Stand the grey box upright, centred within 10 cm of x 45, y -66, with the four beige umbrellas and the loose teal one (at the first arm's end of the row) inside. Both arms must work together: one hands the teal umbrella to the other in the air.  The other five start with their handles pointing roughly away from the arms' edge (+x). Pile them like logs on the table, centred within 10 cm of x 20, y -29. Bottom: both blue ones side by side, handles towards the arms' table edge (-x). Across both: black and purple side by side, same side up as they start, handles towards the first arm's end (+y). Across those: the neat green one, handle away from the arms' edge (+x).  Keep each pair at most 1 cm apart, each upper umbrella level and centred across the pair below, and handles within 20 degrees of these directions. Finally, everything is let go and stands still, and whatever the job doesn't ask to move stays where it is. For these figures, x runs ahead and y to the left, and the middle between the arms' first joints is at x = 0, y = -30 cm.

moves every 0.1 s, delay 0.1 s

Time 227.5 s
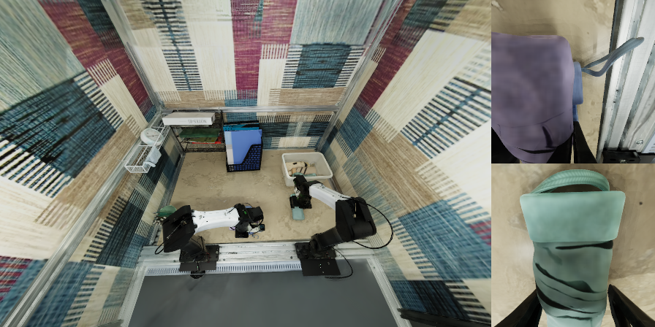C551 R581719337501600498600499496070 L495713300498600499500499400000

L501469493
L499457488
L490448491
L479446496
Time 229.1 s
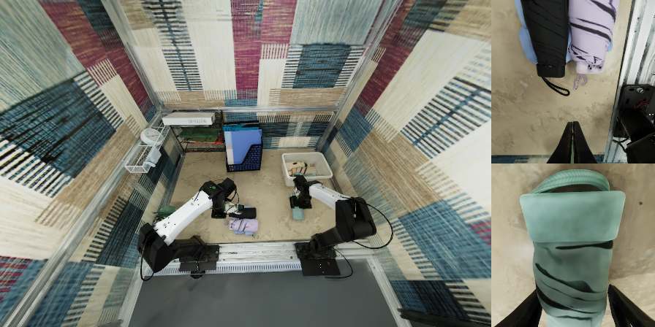C551 R581719337501600498600499496070 L468688317499600500498500400000

L471489517502510501500
L464488523502508500500
L474491516501508500500
L475492515501510501500
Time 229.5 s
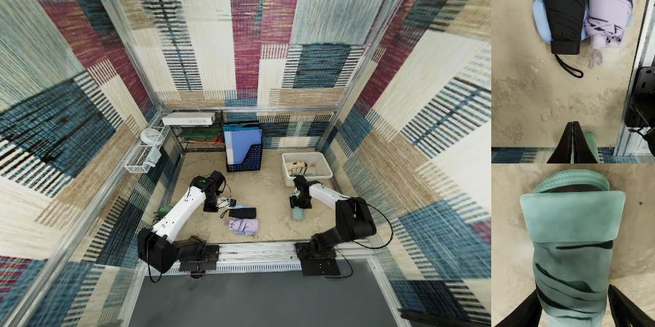C551 R581719337501600498600499496070 L458686324499600503495503400000

L473493517500510501500
L466491522500508501500
L475492516500507500500
L477493515500509500500
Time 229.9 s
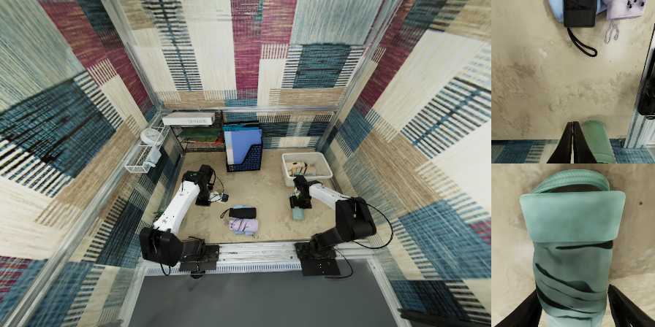C551 R581719337501600498600499496070 L449684331498600504492504400000

L475492517500509500500
L469491521500508500500
L476493516500507500500
L481494512500508499500
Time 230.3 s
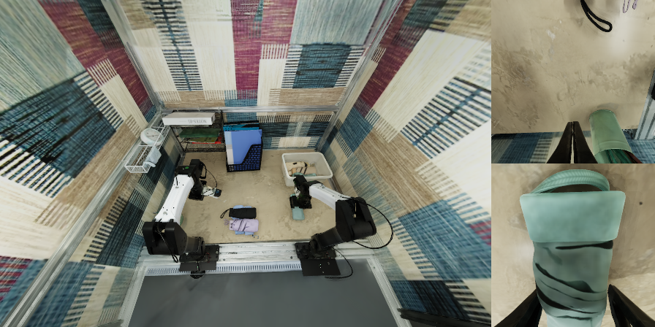C551 R581719337501600498600499496070 L440682338497600505488504401000

L485494510500507499500
L484494511500506499500
L487495509500505499500
L490496506499505499500
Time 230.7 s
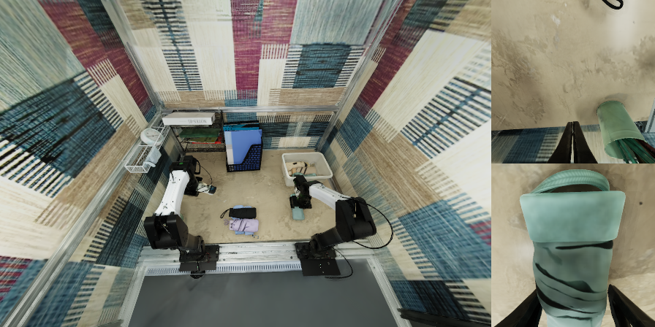C551 R581719337501600498600499496070 L433681342497600506484505401000

L492496504499504498500
L494496503499503498500
L494497501499503498500
L495497501499502499500
